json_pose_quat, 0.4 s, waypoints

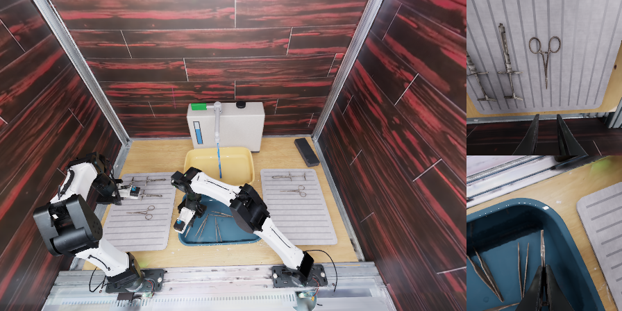R 196 116 62, -42 19 -89, 38 92 2, 7. L 275 410 124, -1 -4 -100, -100 4 1, 24. Camera -125 -57 894, 63 -1 -77, -3 -100 0
{"right": {"position": [0.196, 0.116, 0.062], "rotation": [0.231, -0.186, -0.953, -0.055], "gripper": 0.007}, "left": {"position": [0.275, 0.410, 0.124], "rotation": [0.019, 0.691, -0.722, 0.010], "gripper": 0.024}}

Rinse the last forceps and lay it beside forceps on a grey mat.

{"right": {"position": [0.194, 0.113, 0.110], "rotation": [0.233, -0.181, -0.952, -0.078], "gripper": 0.000}, "left": {"position": [0.276, 0.410, 0.123], "rotation": [0.019, 0.691, -0.722, 0.008]}}
